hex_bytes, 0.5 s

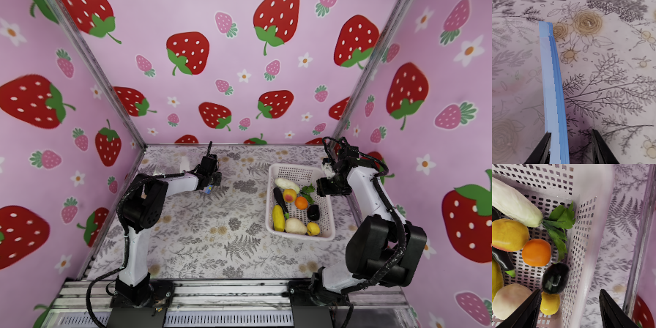R 327 642 381, 1 97 25, 100 -3 6, 62. L -164 778 553, 10 77 63, 99 0 -16, 37. Camera 796, 0 77 64, 100 0 0

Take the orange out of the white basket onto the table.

8B86B17DB87468C5E633F7F98038047F87FD7F89BE
